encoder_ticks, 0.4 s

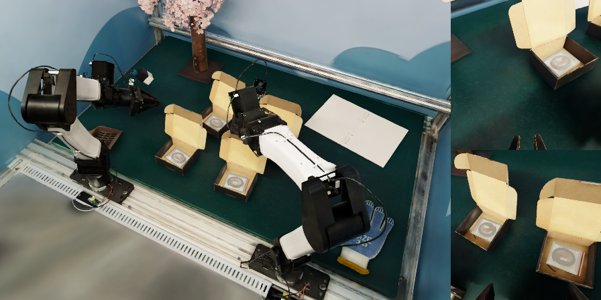R joints 50 73 55 -24 22 27, 280 -62 193, 73 29 -62, 29 -95 -11, 60. L joints 26 74 28 -5 58 46, 297 292 101, 66 -62 -43, -68 -73 0, 12. Camera -366 -309 899, 57 29 -77, 45 -89 0
2621,2877,2672,1773,2301,2354,60,2344,2893,2368,1992,2707,2572,12

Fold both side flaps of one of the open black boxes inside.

2722,2959,2769,1720,2335,2424,55,2374,2957,2484,1679,2787,2866,0
